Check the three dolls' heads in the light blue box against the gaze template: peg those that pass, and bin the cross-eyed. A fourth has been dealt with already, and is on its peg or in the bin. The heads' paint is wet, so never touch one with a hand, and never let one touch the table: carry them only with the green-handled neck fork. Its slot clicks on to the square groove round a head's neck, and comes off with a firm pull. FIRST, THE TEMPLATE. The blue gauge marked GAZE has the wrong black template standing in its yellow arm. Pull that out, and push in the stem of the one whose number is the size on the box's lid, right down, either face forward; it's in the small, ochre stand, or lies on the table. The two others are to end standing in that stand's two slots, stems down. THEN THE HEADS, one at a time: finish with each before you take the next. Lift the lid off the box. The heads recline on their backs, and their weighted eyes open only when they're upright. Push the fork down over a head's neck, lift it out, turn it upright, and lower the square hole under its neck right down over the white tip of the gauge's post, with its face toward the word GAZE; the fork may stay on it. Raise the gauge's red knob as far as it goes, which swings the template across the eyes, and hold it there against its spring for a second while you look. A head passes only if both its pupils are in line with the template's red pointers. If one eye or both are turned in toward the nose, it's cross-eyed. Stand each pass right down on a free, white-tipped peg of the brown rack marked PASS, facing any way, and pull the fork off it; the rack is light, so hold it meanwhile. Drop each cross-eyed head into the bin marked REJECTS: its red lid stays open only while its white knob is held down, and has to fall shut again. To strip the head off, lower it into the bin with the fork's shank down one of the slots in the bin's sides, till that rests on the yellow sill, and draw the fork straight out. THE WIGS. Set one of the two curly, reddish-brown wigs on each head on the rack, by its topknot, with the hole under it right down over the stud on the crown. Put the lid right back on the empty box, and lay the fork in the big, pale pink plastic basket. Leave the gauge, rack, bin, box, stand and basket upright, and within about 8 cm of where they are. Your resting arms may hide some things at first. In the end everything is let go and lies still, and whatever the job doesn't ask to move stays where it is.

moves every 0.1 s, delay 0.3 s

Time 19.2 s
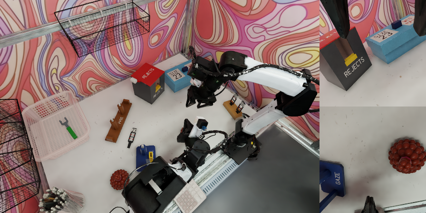C554 R534647352467594501594533510050 L529661346489504599593535509000

R496498500 L499490505
R498498500 L499490505
L499491504
L500494502
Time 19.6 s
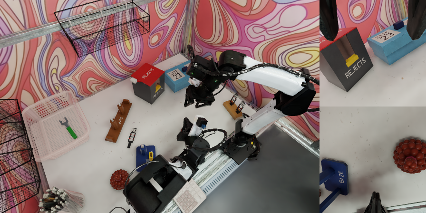C554 R532646352465594501593534511050 L529661346489503599593535509000

L500497501
L500498500
hold
hold
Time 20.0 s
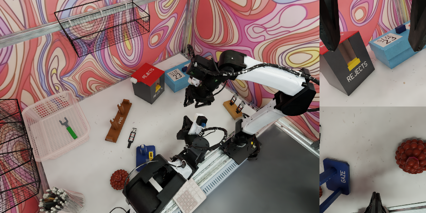C554 R532645352464593501593535512050 L529659347488502599593534511000

L498502498496501502514
L497506495492502505507
L488501491487503506509
L479494487484505505500
L466491485480506502512
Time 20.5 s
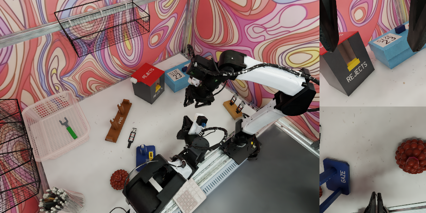C554 R532645352464593501593535512050 L529660347489504599593537509009

L459498484476507501508
L456514482471508499511
L456526479466510497508
L455534478464512494511
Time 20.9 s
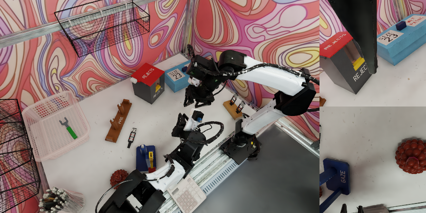C554 R532645352464593501593535512050 L519649345493513599593536502018

L454534476463513491508
L453540477464512490511
L455544478466512489507
L457552481467511491509
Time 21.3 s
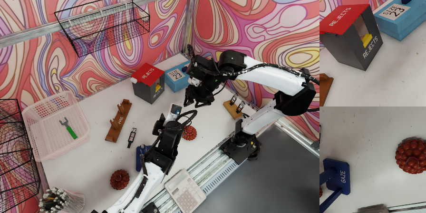C554 R532645352464593501593535512050 L500651343499539592595529489032

L458555484469510492506
L463560488471508494507
L464562490473507495500
L471559492477505496500
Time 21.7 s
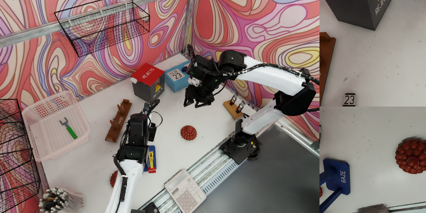C554 R532645352464593501593535512050 L481660340504561579597517482043

L474553495481503496500
L483543496486502497500
L488536498489501497500
L495525498492501498500
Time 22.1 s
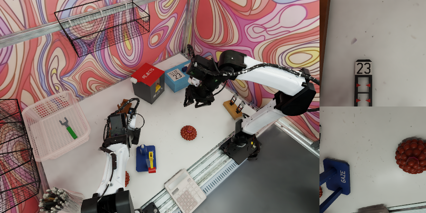C554 R532645352464593501593535512050 L466680339508580560598506479048

L498517498495501498500
L501507499497501498500
L501503499
L502502499
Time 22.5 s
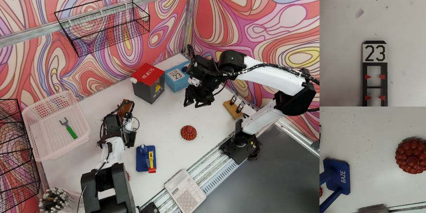C554 R532645352464593501593535512050 L461691338509586550598501479048

L503503497
L503504496
L503504496
L503503496
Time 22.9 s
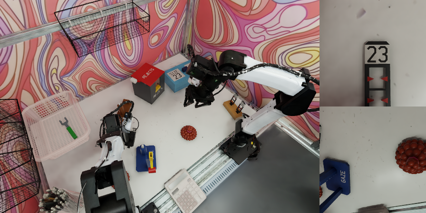C554 R532645352464593501593535512050 L460692339510586550598501479048

L502503496
L502502496
L501502497
L501502498
hold
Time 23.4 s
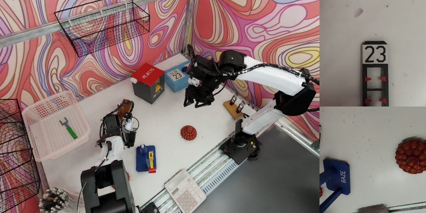C554 R532645352464593501593535512050 L461692339511586549598500478048

hold
hold
hold
L499502506503499501500
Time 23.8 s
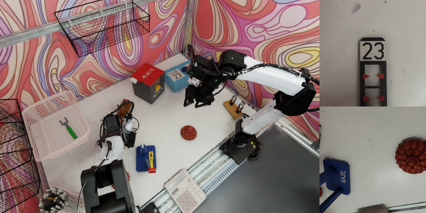C554 R532645352464593501593535512050 L461693338511587548598499478048

L499505512505499502500
L500513514505499501500
L502519514503499501500
L504523510
L506523506500499500500
L505518502499499500500
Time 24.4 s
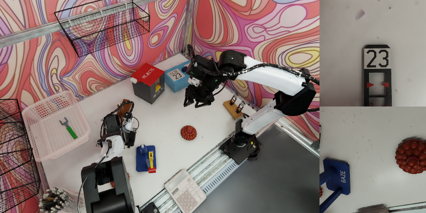C554 R532645352464593501593535512050 L460695341511586550598500478048

L503514500
L502508499
L502507498
L502507497
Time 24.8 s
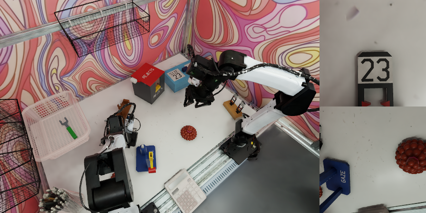C554 R532645352464593501593535512050 L462701343512586549598499478048

L502507496
L502507496
L502507496
L502507495
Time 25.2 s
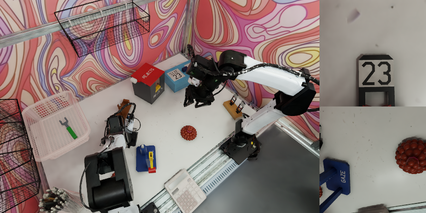C554 R532645352464593501593535512050 L462701343512586550598499478048

L502506494497499500500
L501506493496499500500
L501506493496500500500
L501506493496500500500
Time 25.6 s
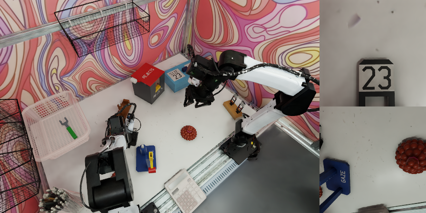C554 R532645352464593501593535512050 L462701344511585552598501478048

L501506493496500500500
L501506493496500500500
L502506493496500500460
L501506493496500500460
L501503491495500499471
L502501489494500499473
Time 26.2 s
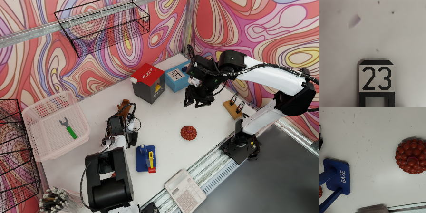C554 R532645352464593501593535512050 L462701344511585552598501479029

L501491492496500499473
L501482494497500499473
L499477499500500499490
L497472505504500500490
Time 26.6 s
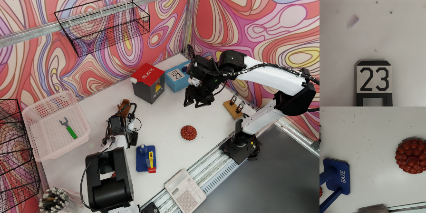C554 R532645352464593501593535512050 L462701344511586551598500479027

L496474509506500501490
L496475512507500501490
L496475514508500502490
L495476515508500502490
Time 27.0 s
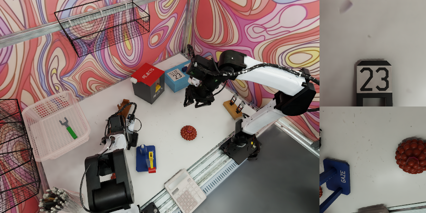C554 R532645352464593501593535512050 L463700340512588545598498479027

L495476515509500502490
L495476515509500502490
L495476516509500502490
L496479515508500501490
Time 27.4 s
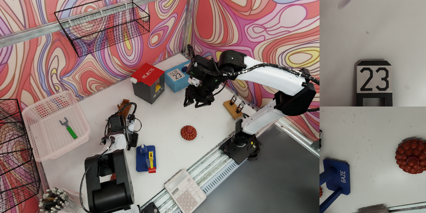C554 R532645352464593501593535512050 L463700340512589545598498479027

L497487511506500501490
L499496506503500500490
L500500503
L500500503
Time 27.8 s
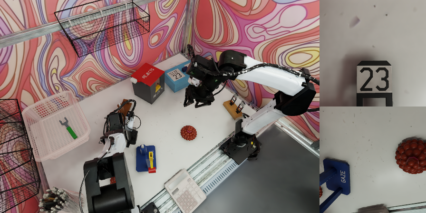C554 R532645352464593501593535512050 L462694343510586550598501479027

L500500502
hold
hold
L501502500
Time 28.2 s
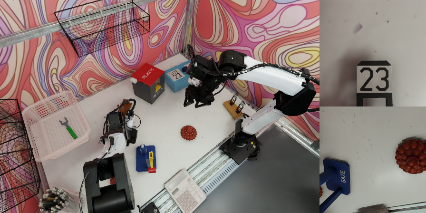C554 R532645352464593501593535512050 L462694344510585551598501479027

L501502499
L501502499
L501502499
L501502499
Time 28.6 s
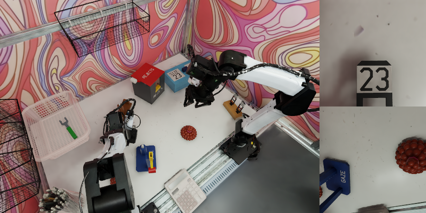C554 R532645352464593501593535512050 L462693344510585552598501479027

L501496497499498500490
L501490496499496500490
L506466502506492503490
L509443507513489506490
L521421511524487510490
L526413512530485512490
L534420504535484512490
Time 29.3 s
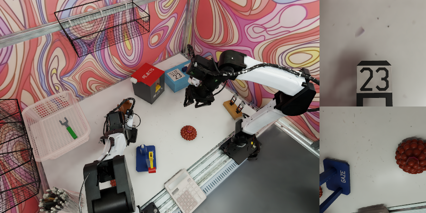C554 R532645352464593501593535512050 L464687345507583556599503483027

L537428498537482511490
L541441489537482509490
L543444487538481508490
L544455484536483505490
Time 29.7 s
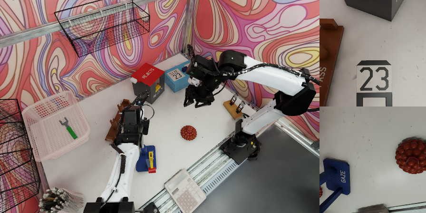C554 R532645352464593501593535512050 L480661347496559580598518491027

L544462482535484503490
L539473482531486501490
L538482485527488500490
L534492490522491501490
